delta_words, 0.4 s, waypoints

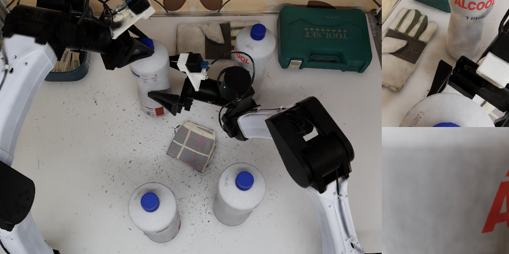R -80 705 435, -97 -11 23, 23 1 97, 90. L -100 589 440, 72 64 28, 38 -2 -92, 30. Camera 854, -1 92 40, 100 1 0

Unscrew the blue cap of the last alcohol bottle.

R left 18 up 1 away 5 tipleft 1 L up 1 tipaway 0 close 16
